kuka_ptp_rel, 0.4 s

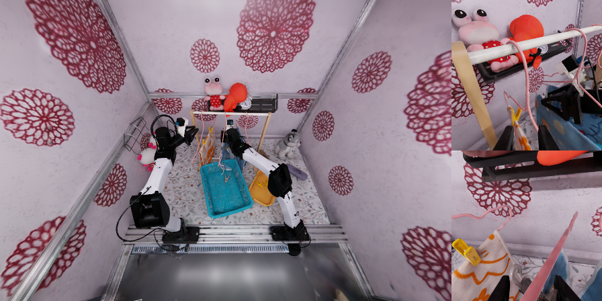R joints 37 130 117 -4 20 16, 558 57 272, 93 29 -25, 25 -95 -16, 41. L joints 6 88 75 11 47 6, 454 226 388, 75 -67 -1, -66 -74 -10, 26. Camera -112 56 891, 63 0 -77, 0 -100 0

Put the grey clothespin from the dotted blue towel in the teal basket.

R: PTP_REL {A1 -0.17, A2 0.48, A3 0.57, A4 -0.02, A5 -0.49, A6 -0.08}
R: GRIP(21.1)
L: GRIP(26.3)
